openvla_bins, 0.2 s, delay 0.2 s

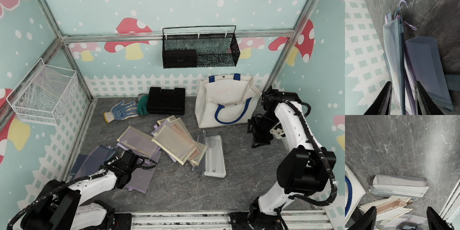R 345 103 809, -15 63 77, -3 77 -64, 69. L -304 240 885, -61 -3 79, 47 79 39, 29. Camera 886, -1 -64 -77

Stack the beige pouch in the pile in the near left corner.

128 128 128 128 128 128 194 128 128 128 128 129 128 83
